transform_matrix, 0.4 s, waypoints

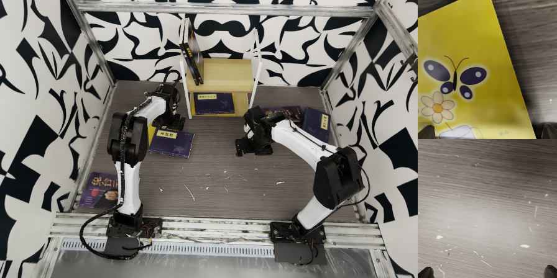R 285 -125 95, 5 15 -99, 16 -98 -14, 89. L 446 221 25, 17 0 -99, -13 -99 -2, 90. Camera -125 38 904, 50 0 -86, 3 -100 2
right matrix: 0.985 0.162 0.055 0.285 0.152 -0.978 0.146 -0.125 0.077 -0.135 -0.988 0.095; gripper: 0.089
left matrix: 0.978 -0.130 0.166 0.446 -0.132 -0.991 -0.001 0.221 0.164 -0.021 -0.986 0.025; gripper: 0.090

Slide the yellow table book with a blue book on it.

right matrix: 0.985 0.162 0.056 0.285 0.152 -0.977 0.146 -0.125 0.078 -0.136 -0.988 0.095; gripper: 0.090
left matrix: 0.988 -0.006 0.154 0.418 -0.010 -1.000 0.022 0.233 0.154 -0.023 -0.988 0.014
